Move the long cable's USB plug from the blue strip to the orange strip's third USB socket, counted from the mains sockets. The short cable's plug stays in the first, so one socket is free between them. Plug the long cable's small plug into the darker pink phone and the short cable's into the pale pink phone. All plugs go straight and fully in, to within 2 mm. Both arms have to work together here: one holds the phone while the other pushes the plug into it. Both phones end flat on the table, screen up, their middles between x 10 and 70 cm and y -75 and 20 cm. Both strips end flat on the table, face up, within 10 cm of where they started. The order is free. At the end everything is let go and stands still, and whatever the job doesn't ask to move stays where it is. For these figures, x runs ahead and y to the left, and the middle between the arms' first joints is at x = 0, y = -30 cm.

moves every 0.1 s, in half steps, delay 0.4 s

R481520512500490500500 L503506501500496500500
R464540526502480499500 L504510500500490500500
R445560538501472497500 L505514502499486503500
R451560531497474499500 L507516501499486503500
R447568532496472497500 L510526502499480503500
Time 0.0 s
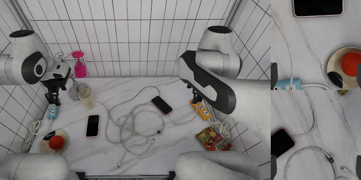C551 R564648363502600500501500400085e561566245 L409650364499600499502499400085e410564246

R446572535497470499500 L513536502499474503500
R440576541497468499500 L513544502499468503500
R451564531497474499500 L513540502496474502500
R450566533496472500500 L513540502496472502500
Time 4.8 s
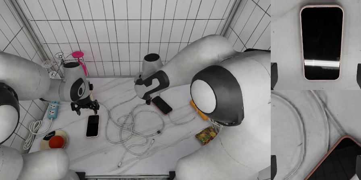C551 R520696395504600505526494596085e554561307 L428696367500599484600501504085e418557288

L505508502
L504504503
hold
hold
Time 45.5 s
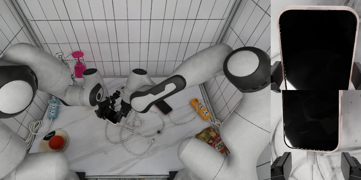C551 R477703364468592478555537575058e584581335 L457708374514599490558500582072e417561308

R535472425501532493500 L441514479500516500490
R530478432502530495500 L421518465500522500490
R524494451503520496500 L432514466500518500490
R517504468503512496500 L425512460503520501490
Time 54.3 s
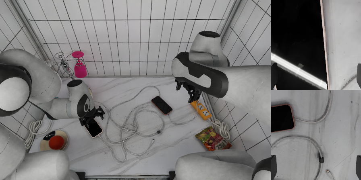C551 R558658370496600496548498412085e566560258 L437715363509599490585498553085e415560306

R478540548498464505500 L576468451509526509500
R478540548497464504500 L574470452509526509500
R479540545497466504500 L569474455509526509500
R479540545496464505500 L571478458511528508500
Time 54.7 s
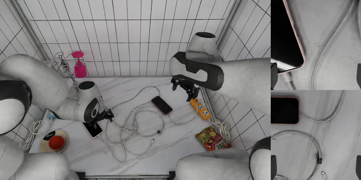C551 R556662374495600494563499422085e567559265 L451711358506600493593497537085e420559298

R479542547496464505500 L574482464513528507500
R481540546496466502500 L574484468514526504500
R482542548496464502500 L578488468514526504500
R480542549496464502500 L581490469514528504500
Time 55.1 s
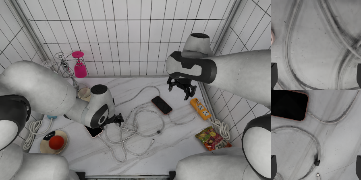C551 R553666377494599491576499435085e566557273 L464708352503600497598498521085e423558293

R479540547496466502500 L579494470511526503500
R479542547496464502500 L584496467510526502500
R480544549496464502500 L586500466509528500500
R481542546496466502500 L584500467507526501500
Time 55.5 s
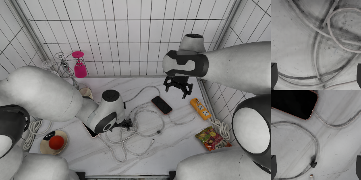C551 R551670381494599487587499450085e565557281 L476706347502600503600498503085e425558291

R482544548496464502500 L588500465506526499500
R482544548496464502500 L591500466506526499500
R483542545498466501500 L587500468506526499500
R481544546497464499500 L587498468508526498500
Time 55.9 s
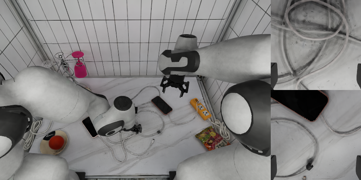C551 R549674385495599484594499467085e563557289 L489705343502599510599499485085e426559293

R481544546497464499500 L586498470508526498500
R481542546496464497500 L581498473507524501500
R480548549496460497500 L574498477508522503500
R478552552495454496500 L567500481508520503500
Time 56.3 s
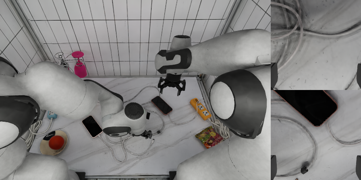C551 R547678388497598480599500485085e561558297 L503705338506599514595498468085e428560299

R477556555495448494500 L543500491506512503500
R477558555494446492500 L521502500505504504500
R478558557493444490500 L504502507504498507500
R479556554493446490500 L494500510504494507500
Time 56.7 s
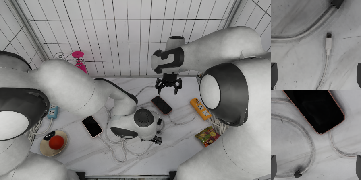C551 R544682392499598478600501500085e559560303 L514704334511598516589497455085e431562304

R486544546495460491500 L494498510504494507500
R489540540495464491500 L493498508505494506500
R492532536496468493500 L496496505505496504500
R494528532498470492500
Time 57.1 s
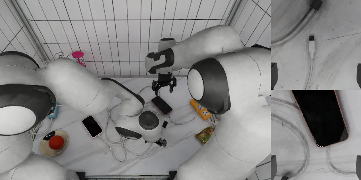C551 R540689398506597476596502529085e554563313 L520704332513598516586497448085e433564307

R493526531498474492500
R493524526498480492500
R493524526498480492500
R495524525498480492500
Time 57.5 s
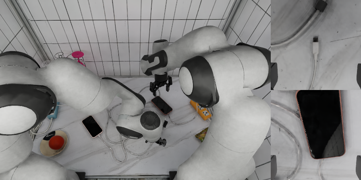C551 R538694402510596475589502545085e551567320 L520705333511598517587499450085e433564307

R494524523498480492500
R495520521498484492500
R498516517499488494500
R499512514501492493500
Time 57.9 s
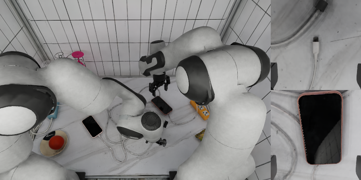C551 R537696404513596475585502553085e550568322 L520705332510598518587500450085e433564307

R500510513501494493500
R502508512501496493500
R501510511501496493500
R500510509501498493500
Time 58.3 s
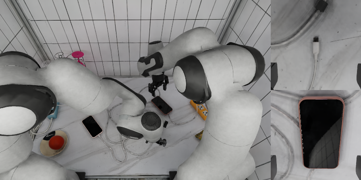C551 R536697405515596475581503558085e549570324 L520704333510598518587500450085e433564307

R499508507 L496502497
R500504504 L496502497
R504500503
R505498502
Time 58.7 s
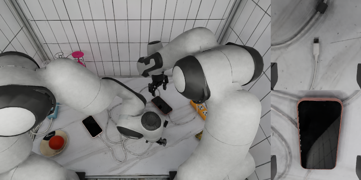C551 R537698406516596476580502560085e549570325 L520704333510598518587500450085e433564307

R504496500
R502496499
hold
R498498496
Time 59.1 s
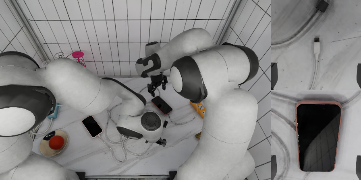C551 R536699407519595476580500560085e548571326 L520704333510598518587500450085e433564307

R498498496
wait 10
R503512494 L502510504500500500460
R504524491 L504520507500498500460
R510548485 L507538514498498501460
R512566485 L511552517496498500460
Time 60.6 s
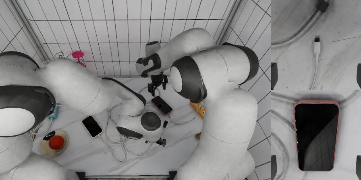C551 R537698407519595476580499560085e548571326 L519704333510598518587500450085e433564307

R510564493 L517552511496498500460
R512566496 L522554507493500499468
R510562502 L524550503495500498477
R511556503 L524548503495500498486
